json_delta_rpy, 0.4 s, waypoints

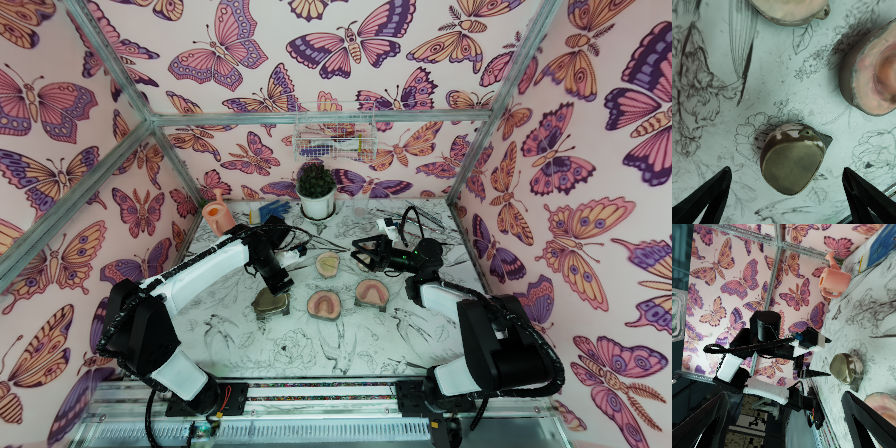R 317 -102 241, 25 97 6, 25 0 -97, 95. L 297 134 112, 8 -8 -99, -82 -57 -2, 95. Camera -49 -48 798, 64 0 -77, -1 -100 -1

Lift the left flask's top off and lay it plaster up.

{"right": {"position": {"x": 0.0, "y": 0.0, "z": -0.2}, "rotation": {"roll": 0.0, "pitch": 0.1, "yaw": 0.0}}, "left": {"position": {"x": -29.2, "y": 42.4, "z": -26.6}, "rotation": {"roll": 0.9, "pitch": 1.7, "yaw": -18.5}, "grip": 1.00}}
